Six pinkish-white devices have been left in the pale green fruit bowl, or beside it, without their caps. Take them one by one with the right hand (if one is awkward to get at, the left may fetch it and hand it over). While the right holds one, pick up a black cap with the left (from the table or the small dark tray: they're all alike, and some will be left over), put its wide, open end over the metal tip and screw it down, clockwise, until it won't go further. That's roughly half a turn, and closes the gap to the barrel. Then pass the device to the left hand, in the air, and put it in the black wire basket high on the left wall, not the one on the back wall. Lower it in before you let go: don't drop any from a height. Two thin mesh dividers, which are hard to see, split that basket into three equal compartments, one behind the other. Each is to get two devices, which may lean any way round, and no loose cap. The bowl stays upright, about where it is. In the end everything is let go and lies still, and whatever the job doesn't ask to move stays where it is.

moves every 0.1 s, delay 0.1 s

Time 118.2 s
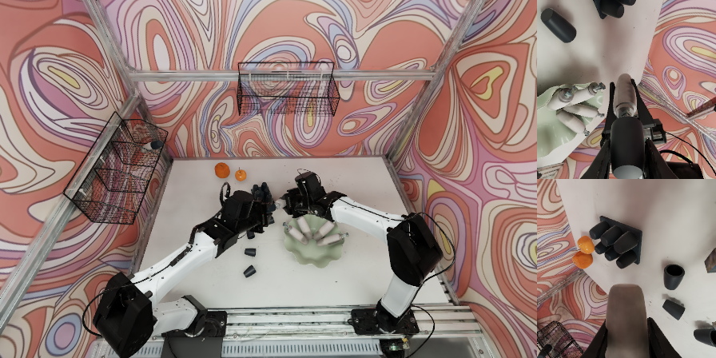C551 R517690377445569548519566427032 L506673359556553563494426567031

hold
hold
hold
hold
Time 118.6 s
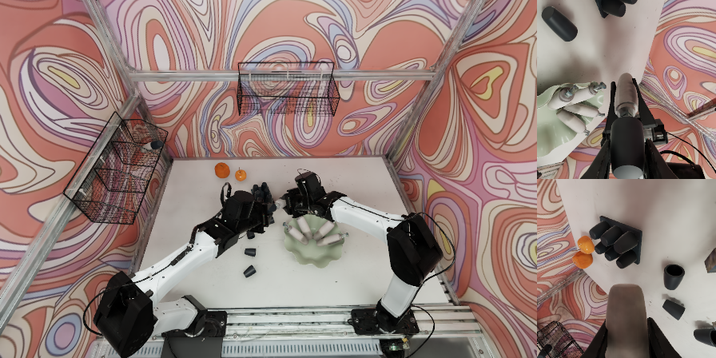C551 R517690377445569548519566427032 L506674359556553563493427568031

L502507505498500502500
L506513510497499503500
L505517512496497508500
L501519511496494511500
R497499497 L498518509497493512500
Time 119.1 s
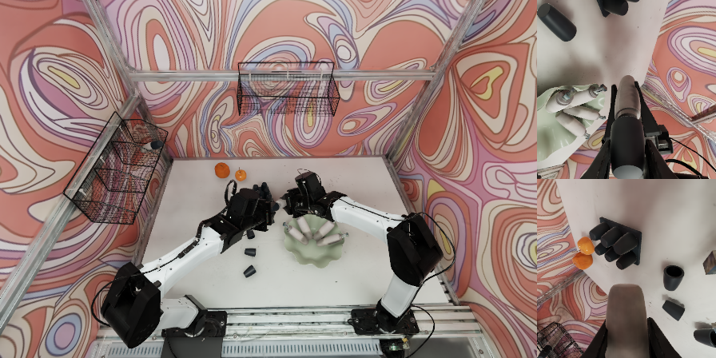C551 R517690377445569548519566427032 L509676362554557562496428570031

R494498494 L498516507498494511500
R494498494 L496514505499497509500
R493498493500498501490 L496513503500500508500
R491500489498496500490 L494517500508510518500
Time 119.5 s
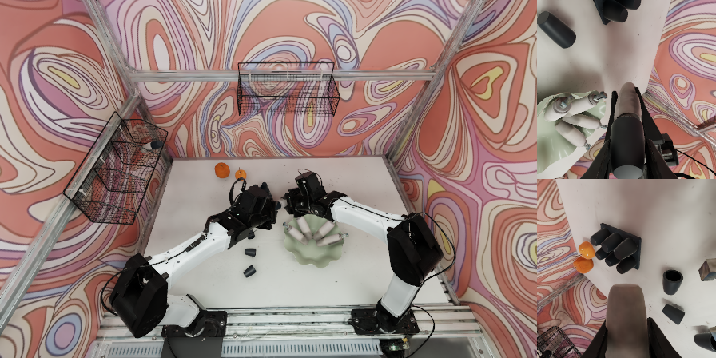C551 R518690378448570549519566427032 L510677363550560563498428569031

R492504487496494498490 L493522499516520529500
R491503486495493497490 L492522499526532542500
R490502486495492496490 L492522499534541552500
R491502489495492497490 L490521500537546555500
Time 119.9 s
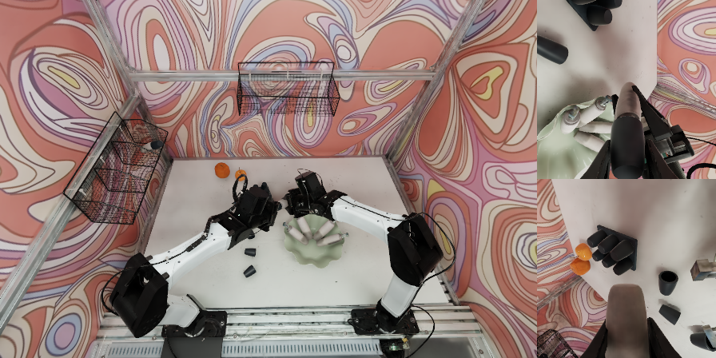C551 R520690377451573547522563426032 L511677362550560563542420543031

R491502491495492498490 L489521500538548557500
R489504491495492499490 L489523500538548557500
R488505490494491499490 L487524500538548558500
R488507491494492499490 L487524500538547558500
